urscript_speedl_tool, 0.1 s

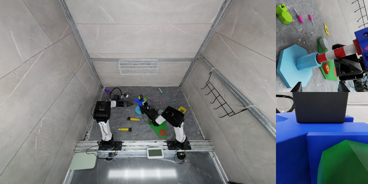R 30 780 484, -61 1 79, 79 0 61, 33. L -68 798 496, 97 20 9, 22 -86 -45, 48. Camera 910, 0 76 65, 100 0 0

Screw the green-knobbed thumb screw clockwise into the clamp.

speedl(in_tool([0.000, 0.000, 0.000, 0.02, -0.06, 0.01]), a=5) # right
rq_move(167) # right
speedl(in_tool([0.000, 0.000, 0.000, 0.00, 0.00, 0.00]), a=5) # left
rq_move(127) # left
